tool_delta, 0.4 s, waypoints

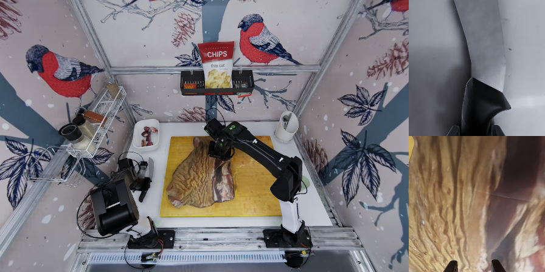R 50 690 450, -18 96 20, 97 21 -14, 26. L -325 861 372, 9 96 25, 99 -7 -8, 24. Camera 876, -1 76 65, 100 1 0

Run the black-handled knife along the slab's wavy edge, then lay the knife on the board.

R490512514489491502499 L486521450494490504476
